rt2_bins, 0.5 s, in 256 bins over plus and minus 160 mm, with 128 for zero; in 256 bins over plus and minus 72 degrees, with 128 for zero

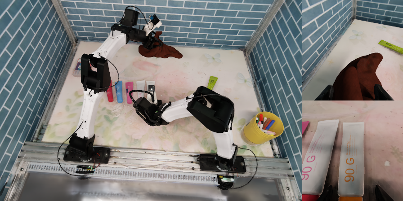R 296 30 17, 80 7 -60, 10 -99 2, 57. L 558 11 205, 29 -85 -44, -94 -34 2, 54. Camera -180 18 830, 51 2 -86, 6 -100 2

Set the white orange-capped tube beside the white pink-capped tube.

0 128 131 169 128 128 128 98 128 128 128 128 128 128 169
